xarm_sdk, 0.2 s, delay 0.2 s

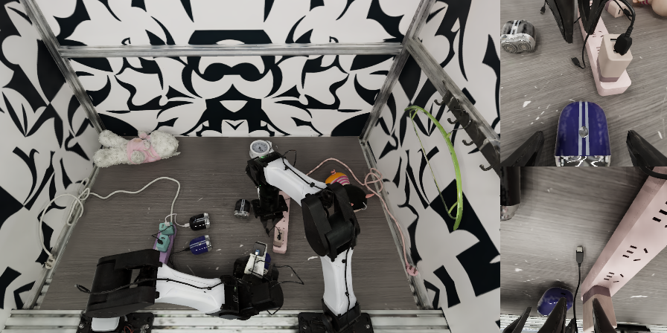R 287 -132 74, -21 -5 -98, 21 -98 0, 26. L 164 -100 45, 77 -28 -57, -32 -95 4, 77. Camera -132 -67 891, 63 0 -78, 0 -100 0
right.set_servo_cartesian([286.6, -132.5, 74.2, 179.7, 12.7, 12.3])
right.set_gripper_position(229)
left.set_servo_cartesian([164.3, -100.5, 45.0, 175.8, -55.2, -14.9])
left.set_gripper_position(674)

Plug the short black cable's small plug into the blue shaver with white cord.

left.set_servo_cartesian([165.2, -99.8, 25.8, 179.5, -54.5, -17.9])
left.set_gripper_position(662)
